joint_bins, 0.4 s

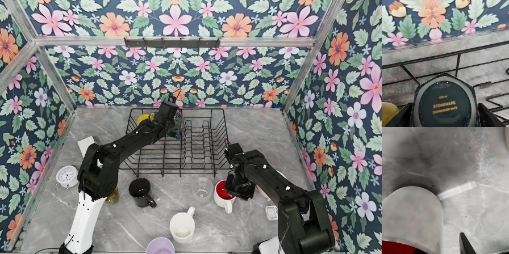R joints 17 85 55 -62 1 39, 224 -242 65, -3 -4 -100, -37 -93 4, 33. L joints -31 132 110 -18 -14 -12, 562 14 118, 76 -18 -63, -23 -97 0, 76. Camera -115 -57 900, 63 -1 -78, -1 -100 1

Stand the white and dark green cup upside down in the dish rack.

128 129 128 128 129 128 0 128 128 127 129 129 129 248
